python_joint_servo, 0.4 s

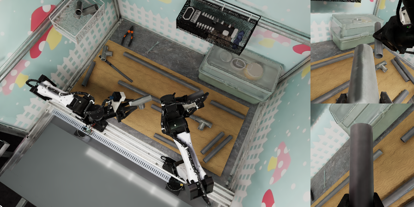R joints 47 69 69 -46 43 77, 295 -154 275, 84 -8 -53, -42 -71 -57, 27. L joints -90 47 50 -20 -47 -23, 134 50 322, 77 -60 -21, -57 -80 18, 33. Camera -76 -184 1206, 28 16 -95, 49 -87 0
right.servo_j([0.824, 1.211, 1.212, -0.801, 0.747, 1.351])
right.gripper.move(0.027)
left.servo_j([-1.563, 0.822, 0.875, -0.354, -0.824, -0.398])
left.gripper.move(0.033)

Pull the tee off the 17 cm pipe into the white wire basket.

right.servo_j([0.799, 1.016, 0.959, -0.564, 0.526, 0.913])
right.gripper.move(0.000)
left.servo_j([-1.502, 0.697, 0.848, -0.374, -1.000, -0.446])
left.gripper.move(0.000)
